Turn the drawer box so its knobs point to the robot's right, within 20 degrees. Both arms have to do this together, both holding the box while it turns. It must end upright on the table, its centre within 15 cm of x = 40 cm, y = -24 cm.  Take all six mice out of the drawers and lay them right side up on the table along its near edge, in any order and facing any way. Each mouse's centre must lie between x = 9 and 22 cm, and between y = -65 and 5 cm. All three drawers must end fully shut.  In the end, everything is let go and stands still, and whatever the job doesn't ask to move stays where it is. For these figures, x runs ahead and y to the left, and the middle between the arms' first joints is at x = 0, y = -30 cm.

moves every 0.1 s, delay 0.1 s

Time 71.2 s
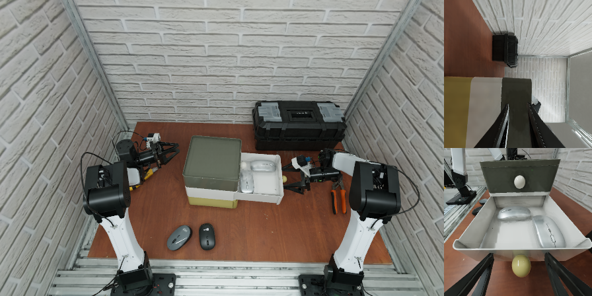C551 R564688368408538508508500600076 L459674393591500541499400503030

R517461496491506449500
R505482512497511444500
R495503529502515443500
R486528537503517449500
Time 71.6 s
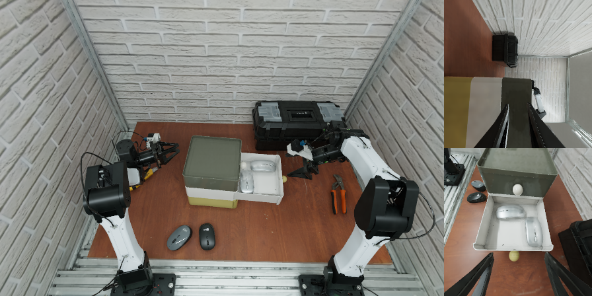C551 R561672371433573512505488599076 L459674393591500541499400503030

R483540545505518455500
R487541532502512472500
R490537518498506486500
R500524510498506493500
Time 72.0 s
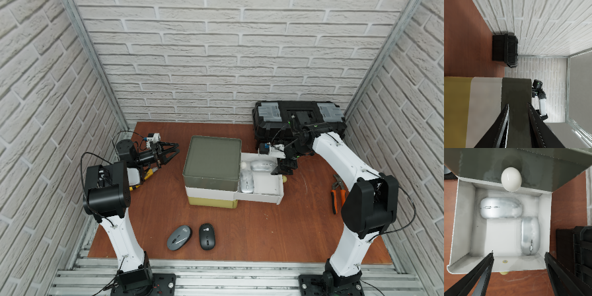C551 R550680376456589514500484599076 L459674393591500541499400503030

R507517510499507494500
R508515509499507494500
R509515509499507494500
R509515509498507494500
